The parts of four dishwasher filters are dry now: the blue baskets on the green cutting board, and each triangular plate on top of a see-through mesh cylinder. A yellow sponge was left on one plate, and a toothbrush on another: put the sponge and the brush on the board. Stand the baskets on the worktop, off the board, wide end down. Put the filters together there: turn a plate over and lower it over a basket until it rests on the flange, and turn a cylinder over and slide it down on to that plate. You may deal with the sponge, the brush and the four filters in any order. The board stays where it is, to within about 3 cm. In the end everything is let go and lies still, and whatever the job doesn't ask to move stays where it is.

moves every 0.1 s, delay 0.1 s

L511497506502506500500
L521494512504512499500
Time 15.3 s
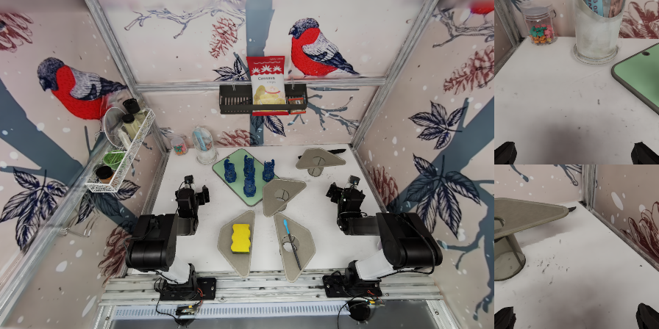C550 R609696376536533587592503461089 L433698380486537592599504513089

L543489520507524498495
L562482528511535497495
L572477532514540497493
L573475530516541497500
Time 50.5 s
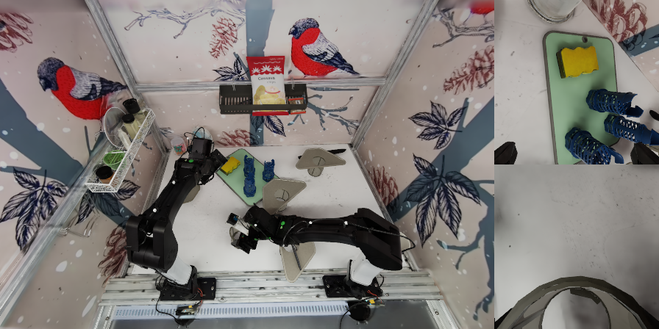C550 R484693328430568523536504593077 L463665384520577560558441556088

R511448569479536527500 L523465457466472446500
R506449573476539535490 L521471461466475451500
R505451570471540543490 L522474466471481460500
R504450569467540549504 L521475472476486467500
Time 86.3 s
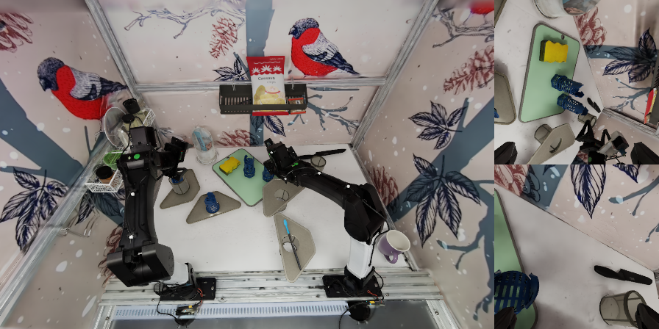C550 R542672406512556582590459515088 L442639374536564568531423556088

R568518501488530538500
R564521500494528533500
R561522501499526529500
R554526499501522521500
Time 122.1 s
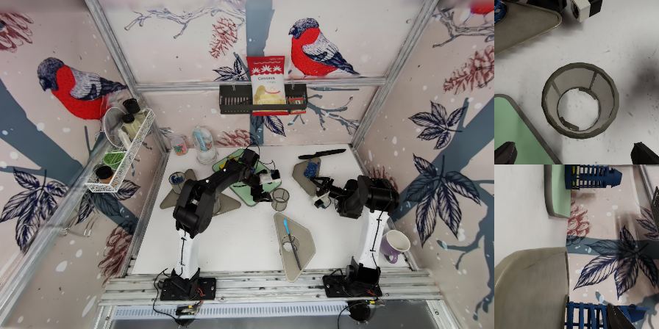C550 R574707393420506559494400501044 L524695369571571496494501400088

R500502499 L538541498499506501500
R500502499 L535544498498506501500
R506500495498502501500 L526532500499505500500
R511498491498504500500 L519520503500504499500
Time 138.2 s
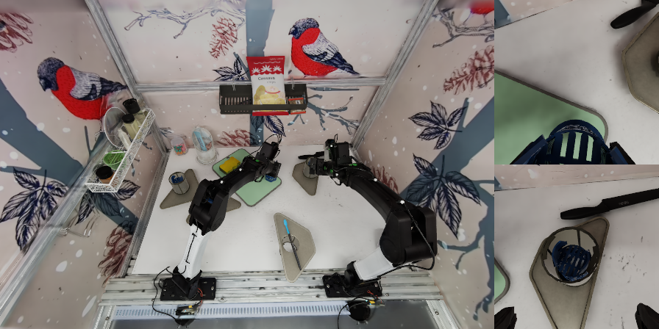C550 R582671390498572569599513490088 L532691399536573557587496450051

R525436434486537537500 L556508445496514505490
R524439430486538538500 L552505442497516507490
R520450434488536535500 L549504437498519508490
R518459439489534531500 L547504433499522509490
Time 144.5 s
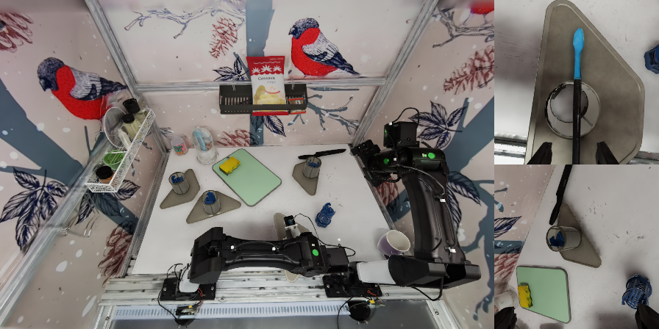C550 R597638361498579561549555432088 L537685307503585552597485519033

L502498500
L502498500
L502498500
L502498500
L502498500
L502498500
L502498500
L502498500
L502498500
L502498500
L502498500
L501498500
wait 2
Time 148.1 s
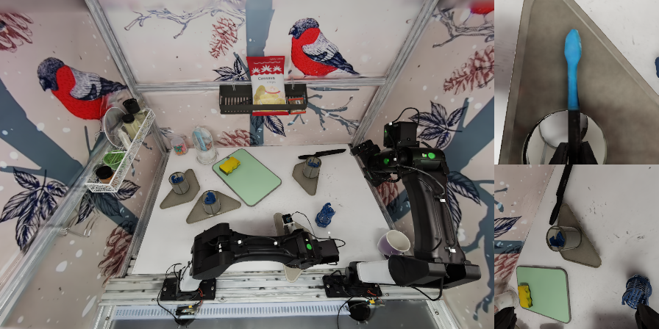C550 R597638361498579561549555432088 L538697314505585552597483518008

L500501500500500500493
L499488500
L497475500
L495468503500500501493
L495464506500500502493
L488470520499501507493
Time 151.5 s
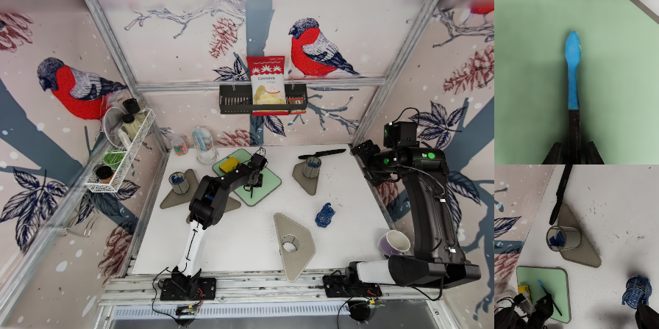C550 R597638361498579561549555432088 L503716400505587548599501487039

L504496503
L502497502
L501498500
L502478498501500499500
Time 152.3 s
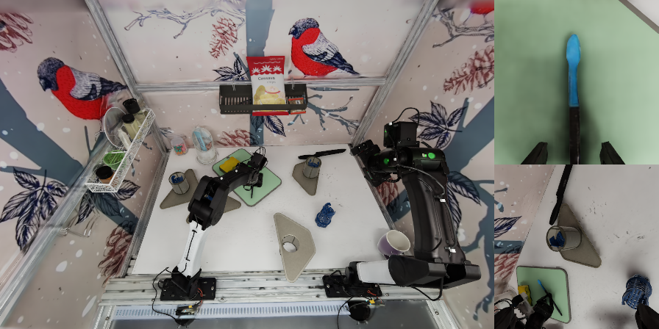C550 R597638361498579561549555432088 L503707400507587549599500487039

L504427494506498497500
L510454487503509498500
L517478481501520499500
L525488476505539499500
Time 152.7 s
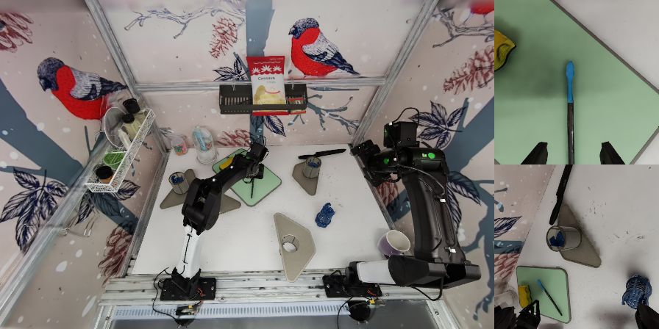C550 R597638361498579561549555432088 L505697397513586550598497479039

L533489474511553498500
L539481474522564496512
L544470477532570493512
L544466476541570492516
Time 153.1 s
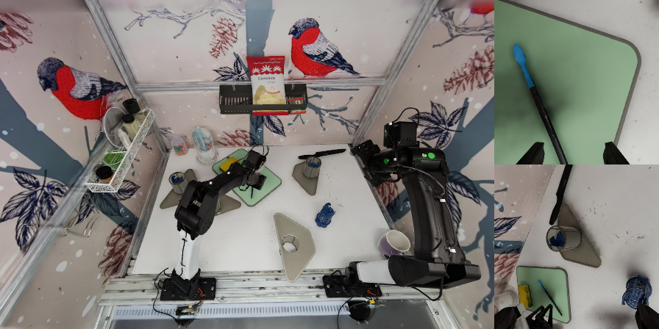C550 R597638361498579561549555432088 L512702386541581542571501429053

L542463477547569491510
L538463474553565490513
L536461472558563489509
L531459469563559489513
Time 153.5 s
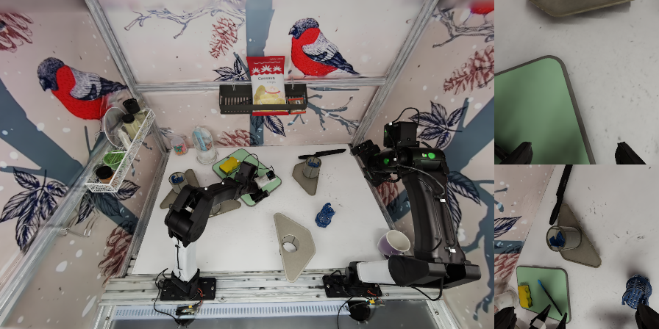C550 R597638361498579561549555432088 L519703376567566535525524406068

L528456467567556487508
L525457462569552486500
L522459457571550485500
L515462447569546483500
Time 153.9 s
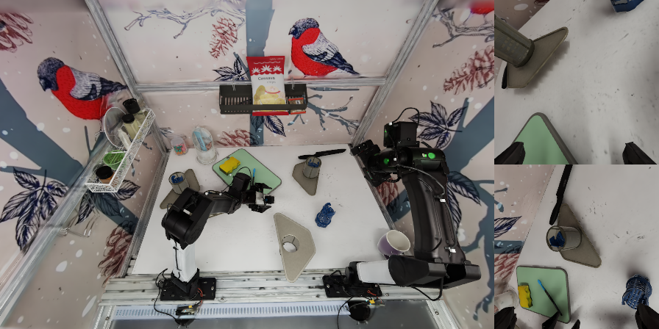C550 R597638361498579561549555432088 L523702364587543524485569429075

L510466439567545481500
L501474434555540482500
L495481435544535482500
L493480443533528485500
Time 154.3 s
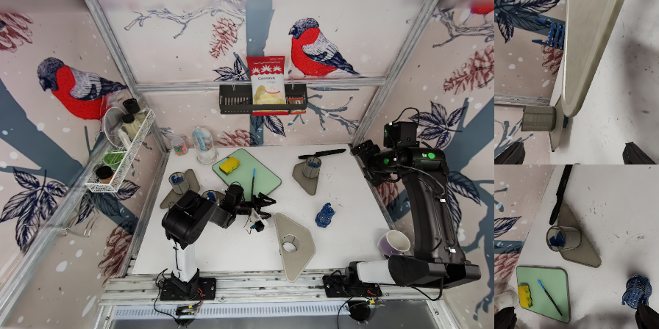C550 R597638361498579561549555432088 L523699346598521504480596479075

L493477451525524487500
L496485466516517491500
L497495476508512494500
L499497485505508496500
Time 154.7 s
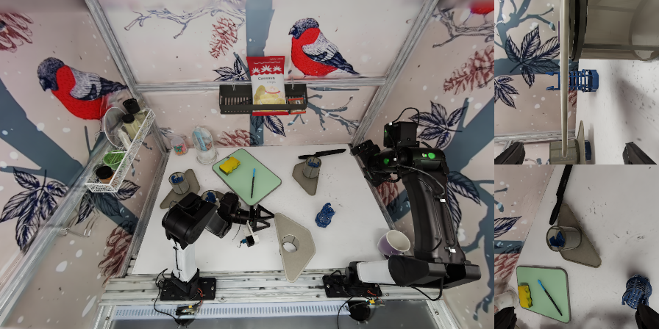C550 R597638361498579561549555432088 L521697335599514491486599498075

L500498490502505498500
L500498493501504499500
L500498494501503499500
L500498494500503499500
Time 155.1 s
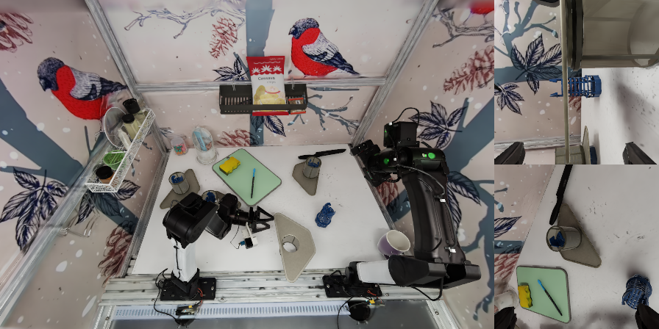C550 R597638361498579561549555432088 L520697334599513489487599500075

L501498494500503499500
L501498496
L501499497
hold
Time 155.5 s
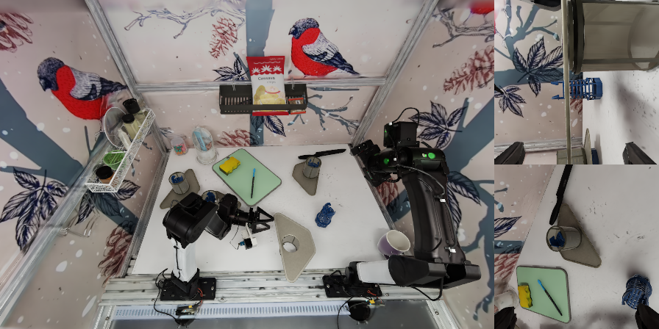C550 R597638361498579561549555432088 L520697333598512487488599501075

hold
hold
hold
L508498501
L515496503499500501500
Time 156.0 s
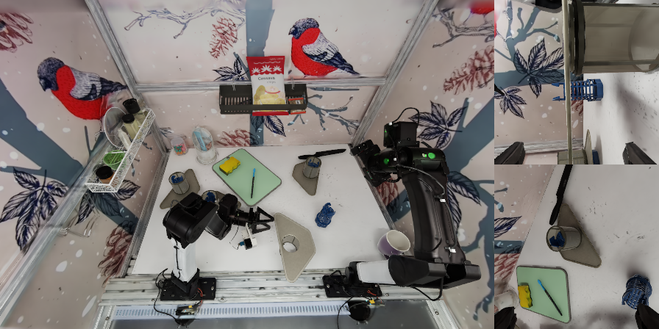C550 R597638361498579561549555432088 L521697332598512485489599501075

L523497497499504501500
L527499492499506501500
L527502488498507502500
L526505488498507502500
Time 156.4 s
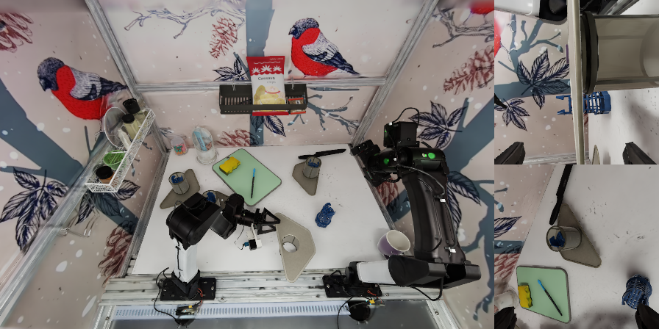C550 R597638361498579561549555432088 L529695327596511475490599504075

L519504492498504502500
L513504495498502502500
L506504499
L504503503
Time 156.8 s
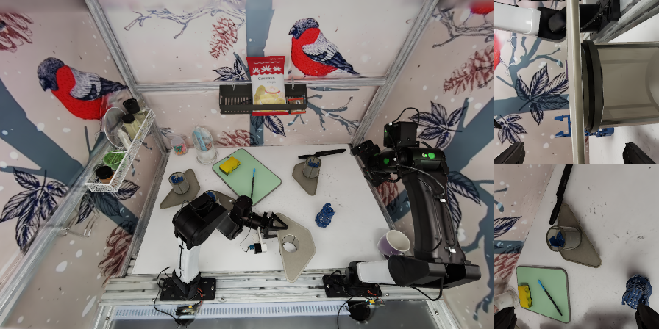C550 R597638361498579561549555432088 L533696324595511470490599504075

L503503506499497501500
L503503506499497501500
L503503506499497501460
L503502506499498501460
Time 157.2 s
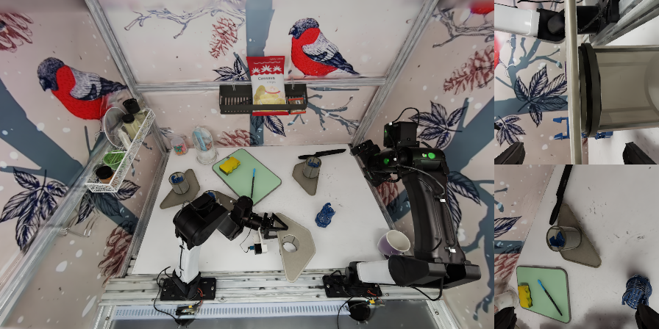C550 R597638361498579561549555432088 L533696324595512471489599503058

L502500505500498501460
L502499504500499500464
L501500502499499501473
L500500501500500500495
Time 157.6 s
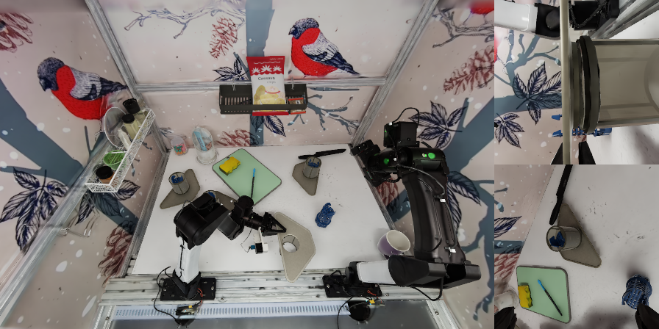C550 R597638361498579561549555432088 L533697325595512472488599503005

hold
hold
hold
L500487500
L499475499502500498496
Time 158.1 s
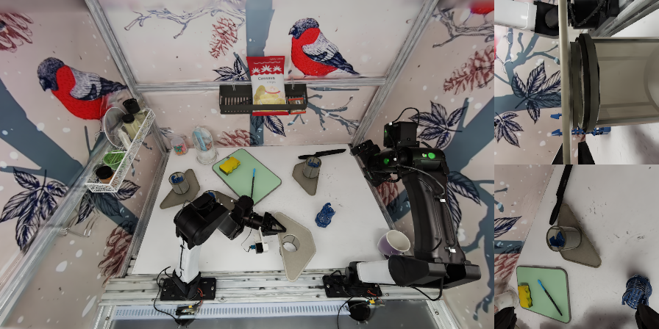C550 R597638361498579561549555432088 L533697325595512473488599502005

L499462499502500498496
L499452498503500497496
L502458498493501500496
L504469497481503503496
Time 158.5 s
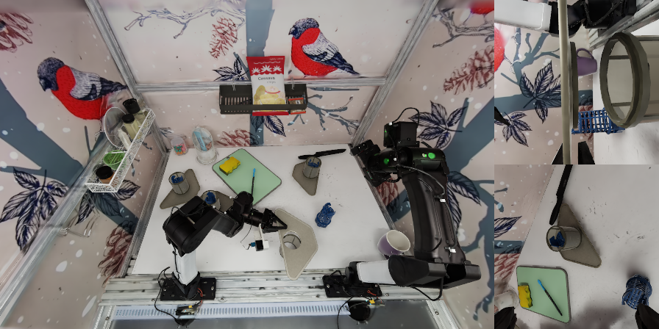C550 R597638361498579561549555432088 L534685325596510473490599504005

L509485498460503511496
L513493498444503517496
L518490500435504520496
L519488501430504522496
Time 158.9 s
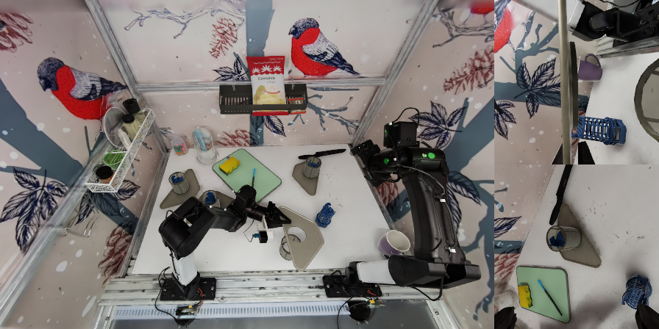C550 R597638361498579561549555432088 L538681327594509468479591464005

L519481501431504522496
L520475502433504522496
L520474503435505522496
L520476506435505523496
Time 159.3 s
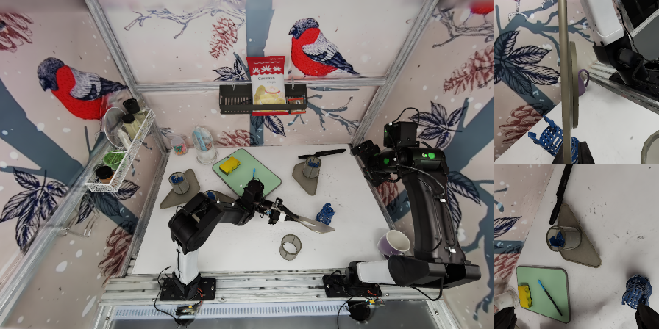C550 R597638361498579561549555432088 L546674329592504461462536415005

L518482508435504525496
L517485509434504527496
L517490509433502529496
L518494509433500530496
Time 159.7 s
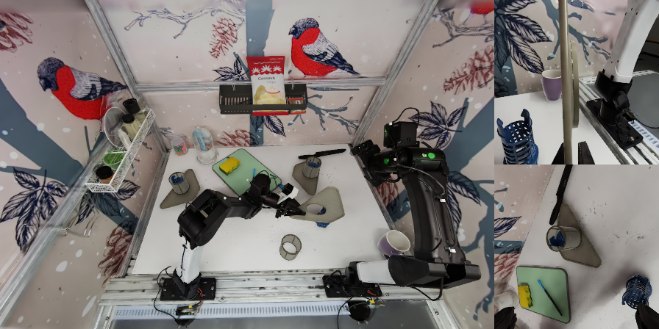C550 R597638361498579561549555432088 L551672333591502458459475412005

L521499505433498531496
L523503504432497532496
L529503503436495531496
L532502505441493530496
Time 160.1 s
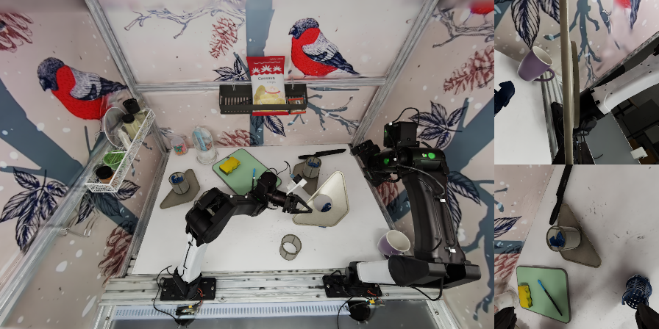C550 R597638361498579561549555432088 L558673334590503457478416450005

L533498507452491524496
L531497509461491519496
L523501510473491512496
L517506511483492507496
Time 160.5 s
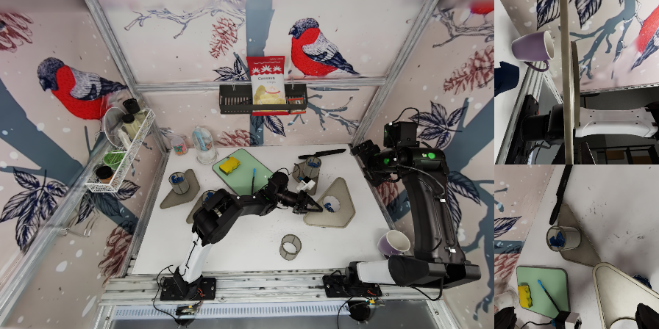C550 R597638361498579561549555432088 L568673335592506461502401490005

L509511509490494504496
L505511507496496502496
L503504504
L502497503502499498496
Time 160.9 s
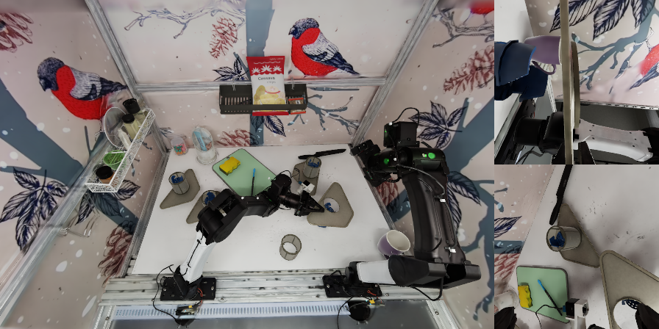C550 R597638361498579561549555432088 L569679337593508464510400502005

L502494502503499497496
L502494502504499497496
L502494502504499497496
L502494502504499497496
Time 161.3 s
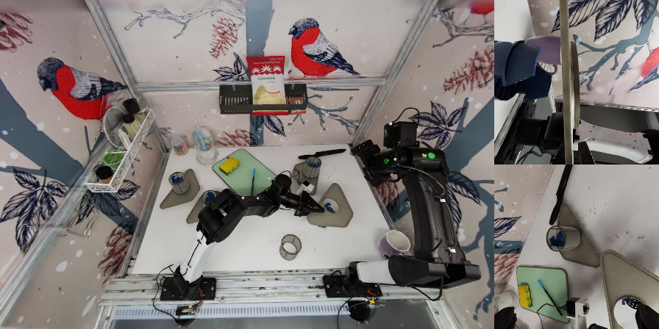C550 R597638361498579562549555432088 L569679337593508465510401503005

L502494501504500497496
L502494501504500497496
L501495500504500497496
L501496500503500497496
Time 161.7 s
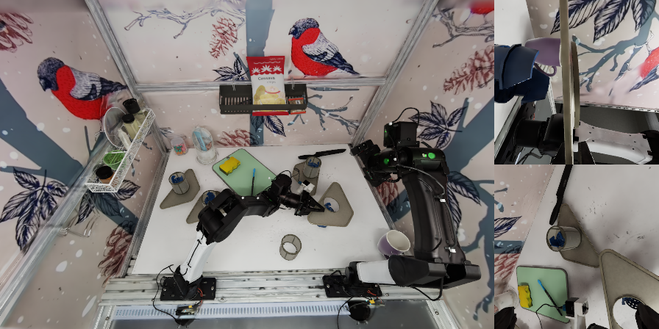C550 R597638361498579562549555432088 L570678337594508465508400501005

L500498499
hold
hold
L500502500
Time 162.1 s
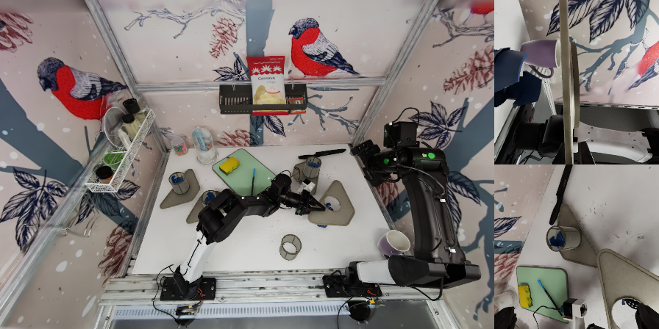C550 R597638361498579562549555432088 L570677337594506466506400499005

L500503500
L500503500
L500503500
hold
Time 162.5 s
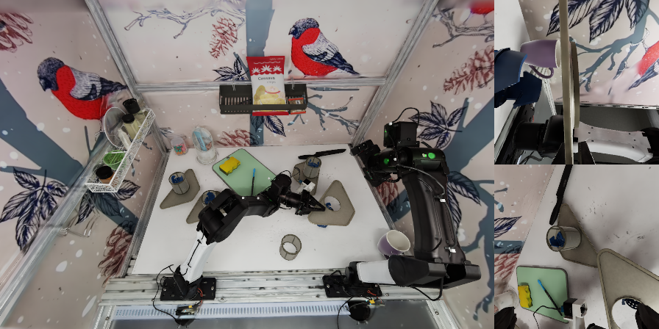C550 R597638361498579562549555432088 L570677337594506466506400499005

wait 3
L501506499
L502511499500500500496
L502521499
L502528499501500499496
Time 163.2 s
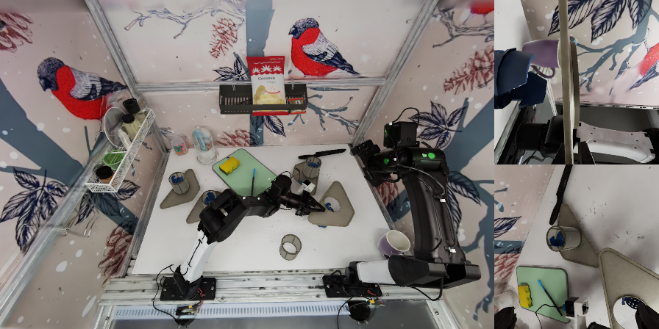C550 R597638361498579562549555432088 L571680337593506465507400499005

L501532500
L499535500
L498534499
L498533499
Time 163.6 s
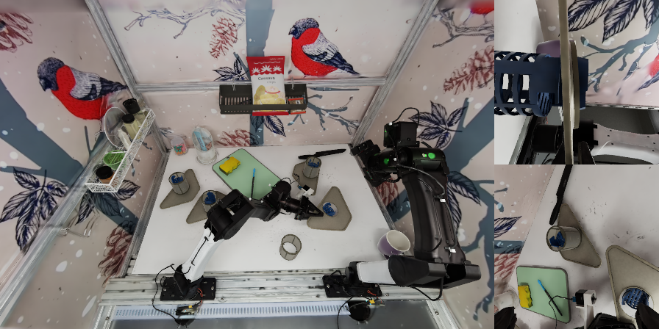C550 R597638361498579562549555432088 L571692337593507465507400499005

L499530500
L500528501
L500526501
L499524501501499499496
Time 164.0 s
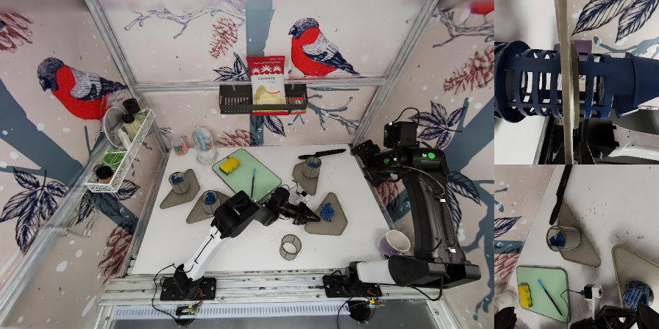C550 R597638361498579562549555432088 L571703337593507465508400500005

L499516501
L500510501
L500502502
L500500502
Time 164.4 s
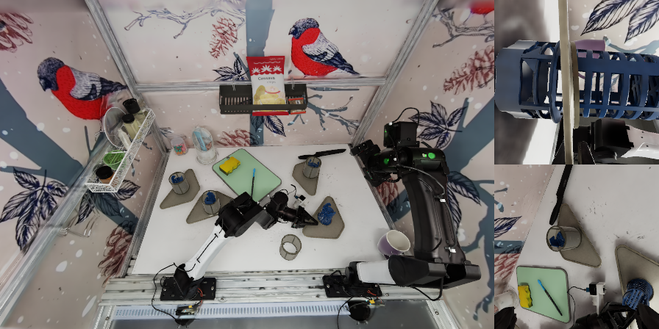C550 R597638361498579562549555432088 L570708336593507465507400500005

L500500502
L500499502
L500499502
L500500502
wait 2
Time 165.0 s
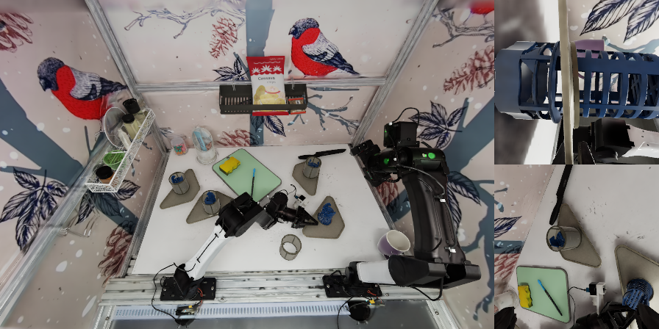C550 R597638361498579562549555432088 L570708336594506465507400499005

hold
hold
hold
L500499501500500501540
L500499501500500501540
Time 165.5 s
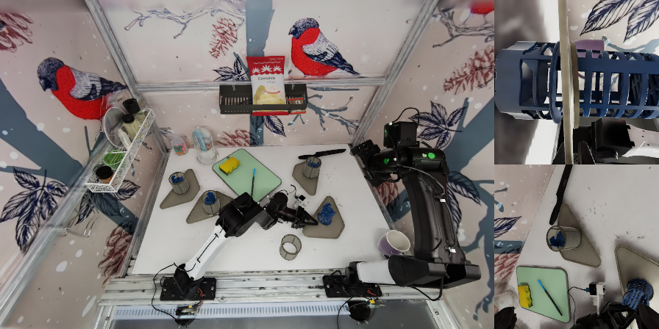C550 R597638361498579562549555432088 L571708336594506465506400499030

L500499501500500501529
hold
hold
hold
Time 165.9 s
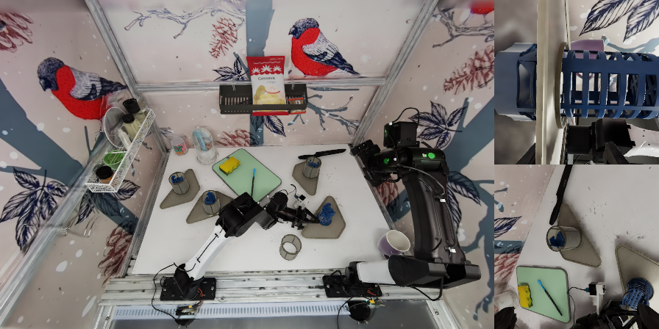C550 R597638361498579562549555432088 L571708336593507465506400498045

hold
hold
L492489505500498499500
L484481510502496497500
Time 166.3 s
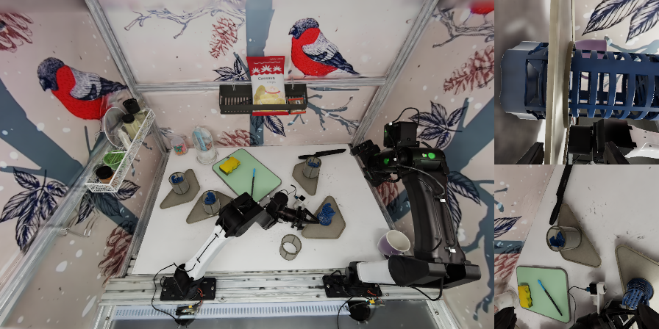C550 R597638361498579562549555432088 L570709336593508465508400499045

L474481514502494497500
L467481518503492496500
L465486518502492497500
L466490515502493498500
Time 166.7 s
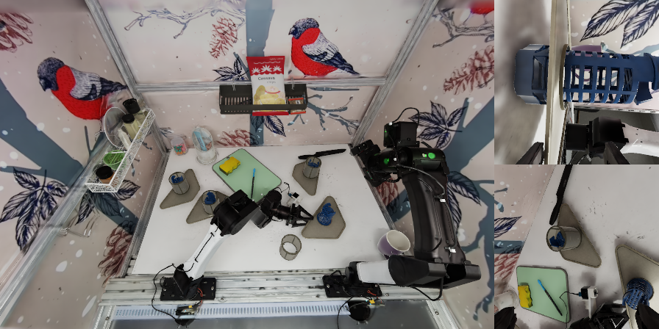C550 R597638361498579562549555432088 L562707341596508472508400500045

L474490506499497500500
L481487498498500501500
L490479484492504506500
L494474473486507512500
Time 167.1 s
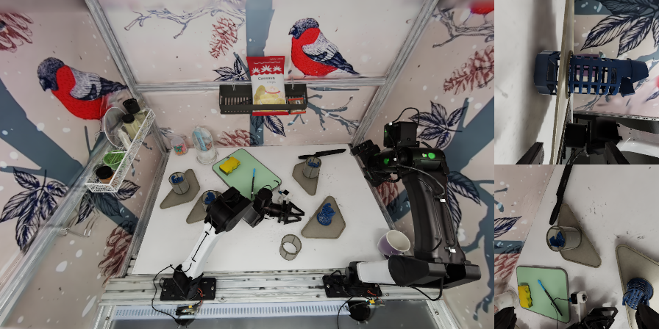C550 R597638361498579562549555432088 L555705344597509476510401503045

L496471470487503517509
L497472469490500522509
L494481467504494526517
L491490470517489530512
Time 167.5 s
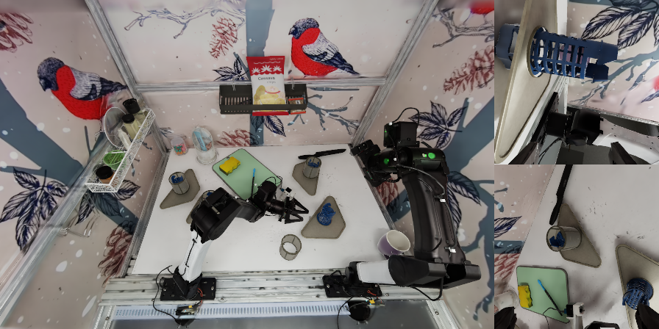C550 R597638361498579562549555432088 L556690337594521475524403507059

L480497469536489533519
L470503468549491536513
L457510467555497539518
L449515469558501542512
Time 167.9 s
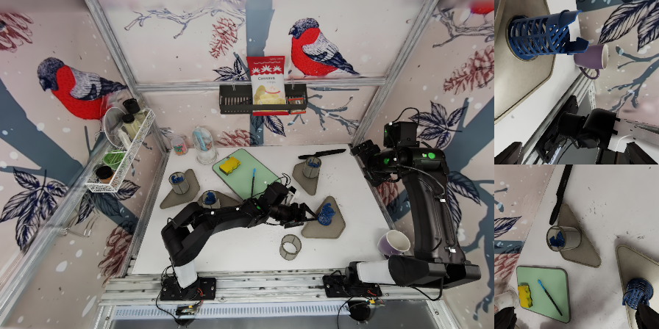C550 R597638361498579562549555432088 L552678322585552500549420464085

L443522473555506542507
L440524476553510542500
L442527482546511538500
L446526485541512534500
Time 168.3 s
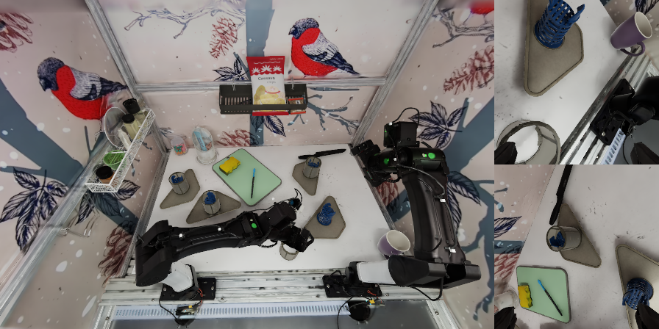C550 R597638361498579562549555432088 L539680311567571523560467427088

L458530490533510523500
L470532492528508514500
L478536495519505508500
L486534496513502503500
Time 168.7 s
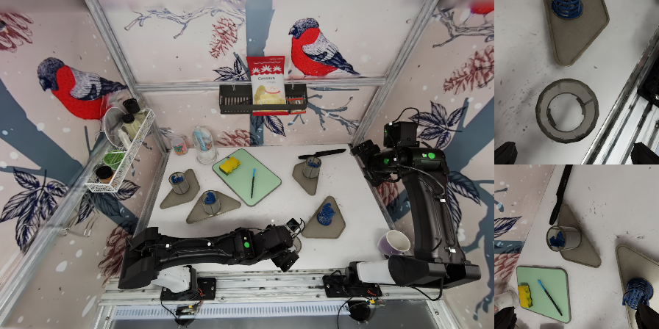C550 R597638361498579562549555432088 L529690306557575533555495417088

L496518500508500497500
L503505501506499494500
L507495502504499494500
L506494502503499495500
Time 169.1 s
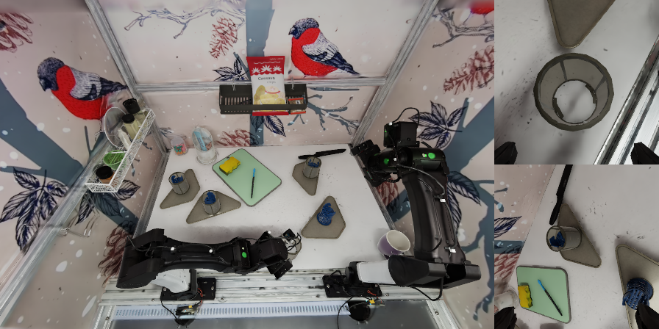C550 R597638361498579562549555432088 L528695306558573537554499416088

L502498501502499497500
hold
hold
hold
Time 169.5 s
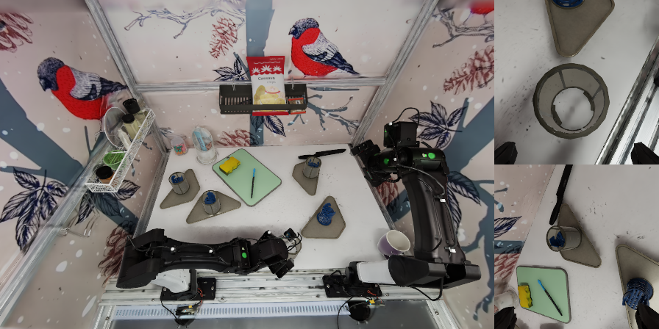C550 R597638361498579562549555432088 L529694306559571537554499416088

L498502500
L498501500
hold
hold
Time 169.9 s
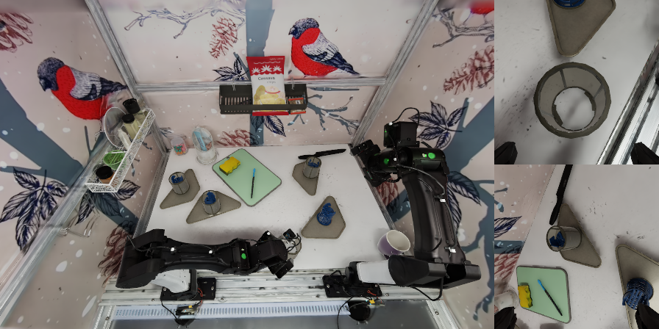C550 R597638361498579562549555432088 L529694306559571538554500416088

hold
hold
hold
R490500495498501506500 L504506505499499500500
R480499490497502512500 L509510510499498501500
